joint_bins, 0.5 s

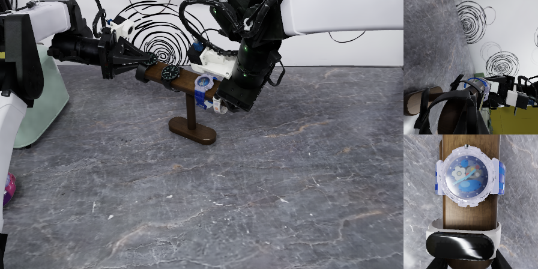R joints 37 104 84 -42 9 -29, 373 -57 146, 46 13 -88, 81 -47 35, 45. L joints 1 151 138 -85 81 25, 491 149 167, -1 -99 -16, -28 -15 95, 9. Camera -198 -20 541, 76 5 -65, 5 -100 -2

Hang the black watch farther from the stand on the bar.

128 128 128 128 128 128 108 128 128 128 127 128 131 9
